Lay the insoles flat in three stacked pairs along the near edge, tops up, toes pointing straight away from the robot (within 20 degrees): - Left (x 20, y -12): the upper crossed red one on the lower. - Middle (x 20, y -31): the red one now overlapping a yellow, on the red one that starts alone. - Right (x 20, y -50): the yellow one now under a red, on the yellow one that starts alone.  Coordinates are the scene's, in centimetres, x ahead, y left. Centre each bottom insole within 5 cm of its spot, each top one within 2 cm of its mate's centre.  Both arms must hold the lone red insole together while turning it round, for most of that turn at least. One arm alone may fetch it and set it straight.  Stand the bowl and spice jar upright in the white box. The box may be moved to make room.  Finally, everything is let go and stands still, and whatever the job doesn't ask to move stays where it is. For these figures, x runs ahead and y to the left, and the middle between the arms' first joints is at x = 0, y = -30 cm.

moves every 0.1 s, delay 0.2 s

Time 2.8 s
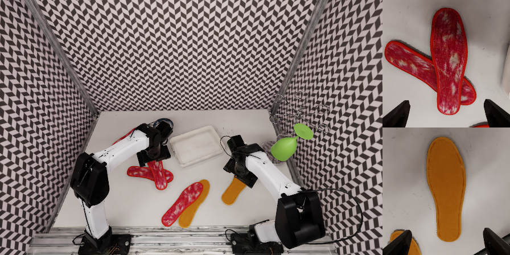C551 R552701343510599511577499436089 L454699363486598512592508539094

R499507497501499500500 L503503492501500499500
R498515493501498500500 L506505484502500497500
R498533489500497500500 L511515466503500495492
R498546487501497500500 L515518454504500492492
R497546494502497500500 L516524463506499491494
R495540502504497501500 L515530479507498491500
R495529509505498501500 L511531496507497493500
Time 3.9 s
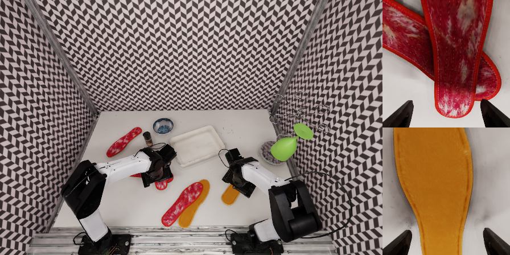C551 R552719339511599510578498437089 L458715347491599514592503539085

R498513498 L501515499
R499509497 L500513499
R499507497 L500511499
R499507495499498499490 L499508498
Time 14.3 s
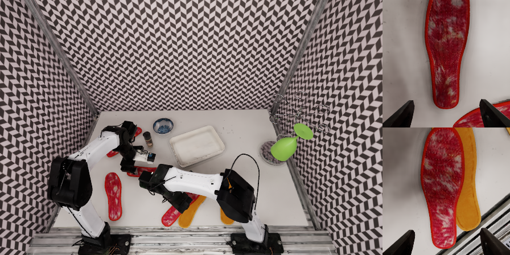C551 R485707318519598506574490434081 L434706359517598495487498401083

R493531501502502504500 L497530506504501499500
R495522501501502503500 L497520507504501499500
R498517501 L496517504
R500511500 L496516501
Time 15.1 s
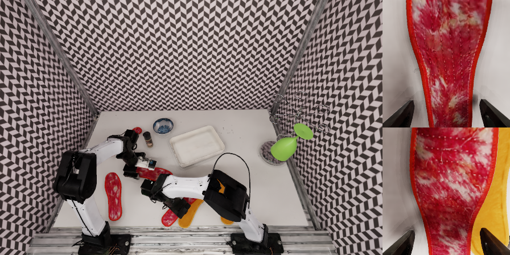C551 R483721318517598508574492433081 L433721361518598497483500401083

R505506498 L495508497
R504505499500501499490 L495508496
R505504498499501499492 L495507496
R506504497499500498488 L495507495
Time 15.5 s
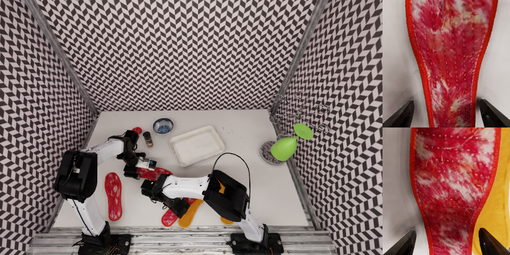C551 R482721319516598508574493433076 L433722361518598497483501401083

R508503496498500498492 L495506496
R509503496498500497488 L496506496
R508503496498500497492 L496506496
R507503497498500498480 L496506496
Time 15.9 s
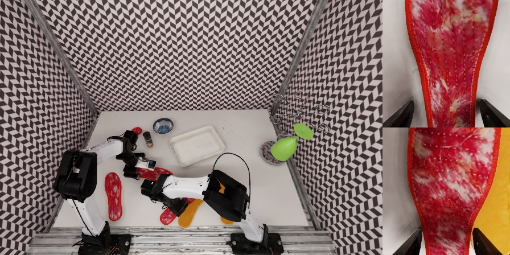C551 R482721319515598509573495432061 L433722361519598497484500401083

R506503497499500498483 L496506496
R506498497499500498484 L496506496
R506492497499500498484 L496506496
R512481498499498498484 L496506496
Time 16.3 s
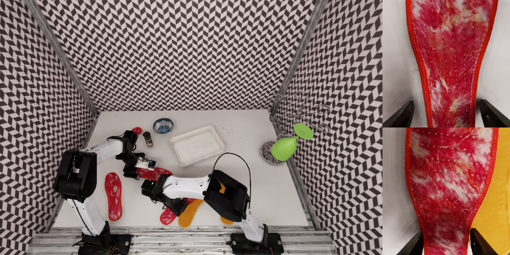C551 R482721319515598509573495432057 L433722361520598497484500401083

R518470500499497498490 L496506496
R535462503499492498490 L496506496
R545456508501487501490 L496506496
R562460514502481503490 L496506496
R571468517503477504490 L496506496
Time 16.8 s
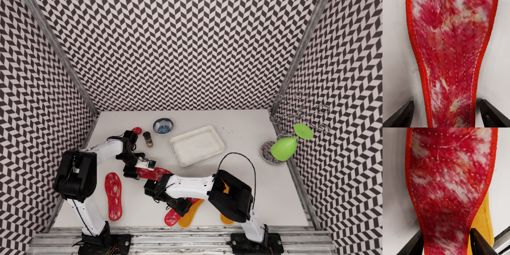C551 R489718317519598507575490435057 L433722361520598497484500401083

R575475520504473505490 L496506496
R572479524505470506490 L496506496
R564480525507469506490 L496506496
R558481525507469505490 L496506496
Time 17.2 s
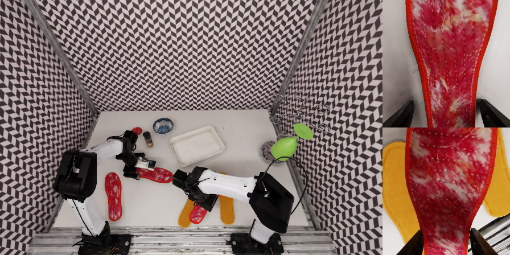C551 R516710319516599506584489447057 L433722361520598497484500401083

R542484522507473504490 L496506496
R530486519506476503490 L496506496
R512489514506481502490 L496506496
R501491511505486503490 L496506496
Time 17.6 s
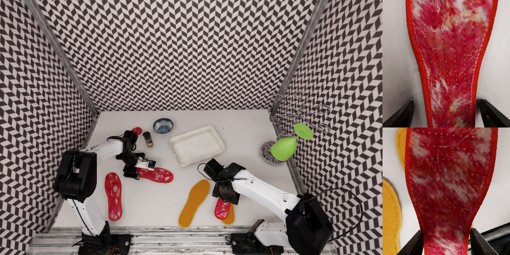C551 R537707324510599509593494464057 L433722361520598497484500401083

R495491510506491503490 L496506496
R495491510506495503490 L496506496
R495491510506497504490 L496506496
R495490511506498504490 L496506496
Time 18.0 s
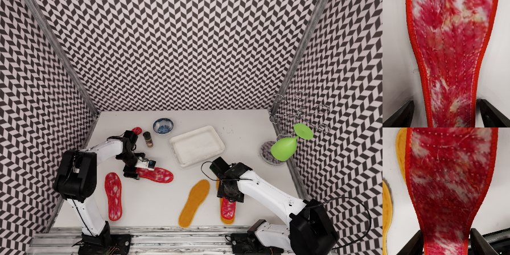C551 R539707324510599510597493476057 L433722361520598497484500401083

R495491510505499503490 L496506496
R496493508504499502490 L496506496
R496495506503500502490 L496506496
R497495506503500502490 L496506496
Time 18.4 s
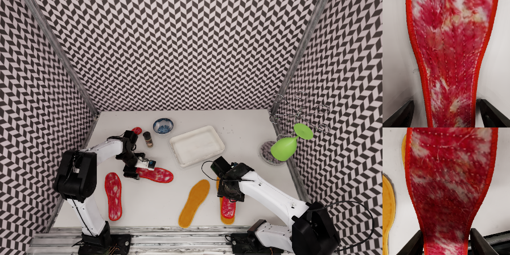C551 R539706325508599512597495478057 L433722361520598497484500401083

R497496504 L496506496
R498497503 L496506496
L496506496
L496506496
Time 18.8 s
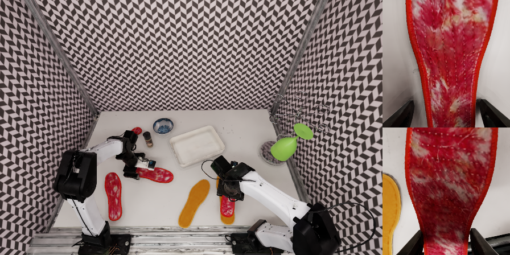C551 R538705326506599515598497478056 L433722361520598497484500401083

L496506496
L496506496
R507503500500498500490 L496502497
R514505501500496500490 L497499497
R531512502500489500490 L497500497499500503493
R544520500498483500490 L497500497499500503493
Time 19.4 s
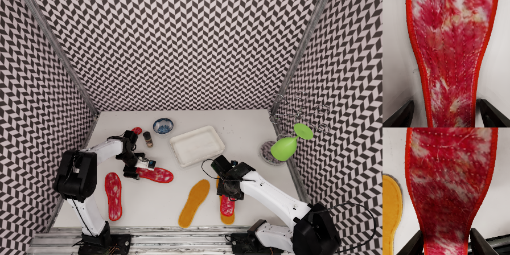C551 R539704328505599516598498478056 L433722361520598497484500401083

R552527499497477500490 L496500497499500503488
R550529501498472501490 L497500497499500503492
R535530501499472502490 L497500497499500502488
R521530502500473502490 L497500497500500502492
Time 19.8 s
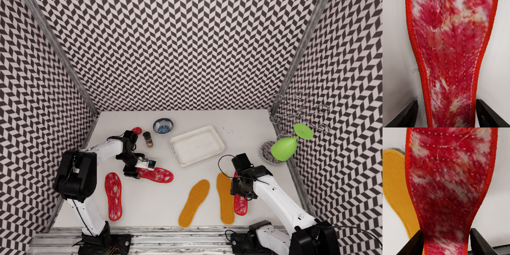C551 R555709329504599515598498483056 L432722361519598497484500401072

R505527502501478502490 L498499498500500502488
R498526502500484502490 L498499499500500501492
R495521501500490502490 L499500499500500501480
R495517500500494502490 L499499499500500501482
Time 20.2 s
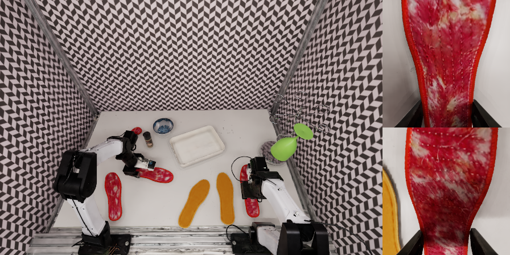C551 R564716329502599515600498501056 L432722361518598497484500401058

R496512498500497502524 L499494499500500501483
R496510496499498502524 L499489499500500501483
R496509495498498503518 L499474499500500500483
R496509494497499503500 L500460499
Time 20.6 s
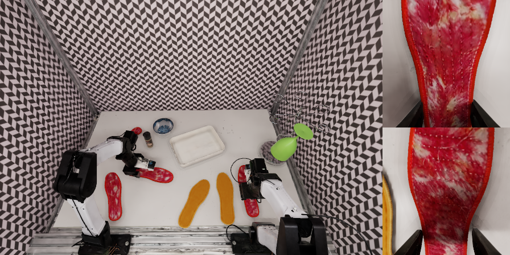C551 R564719331501598518600498506070 L432722361518598497484500401057

R496504493497499503500 L502442503
R496500492496499502500 L503431506503499498490
R491489492497500502500 L504433499503494498490
R486478492497502502500 L504441490501489498490
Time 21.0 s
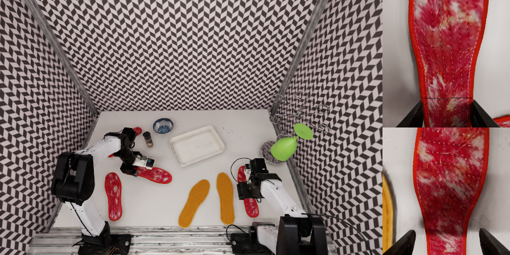C551 R564719331500598518600499507079 L431713360516599495484498401057

R469470492499507501500 L505457476499478498490
R457468490499513501500 L507466471499470498490
R441476483497520501500 L509476467500461498490
R437481480495528500500 L509483464500456498490
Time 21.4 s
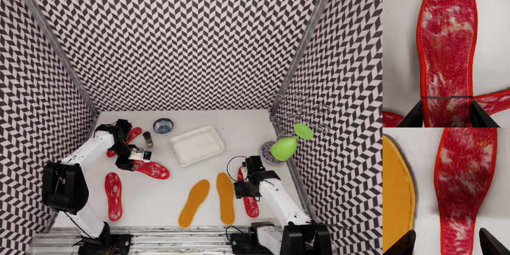C551 R556713331498598519600501509079 L431698357516599499496499400057

R433485481496534499500 L508487468501455498490
R434487484497538497500 L508488474502456498490
R434486487499540497506 L507489485503463498490
R434485489500540497506 L507491492503470498490
